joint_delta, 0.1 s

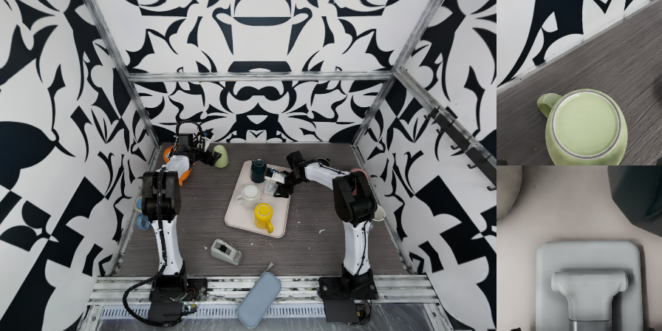R joints 20 123 87 -36 -25 -53, 418 -87 25, 13 48 -87, 97 -25 0, 73. L joints 2 124 92 -5 30 25, 579 228 119, 68 -50 -54, -61 -79 -4, 93. Camera -126 63 885, 63 -1 -78, -1 -100 1

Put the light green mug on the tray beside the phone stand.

R461403501396496468499 L486554521515480483501
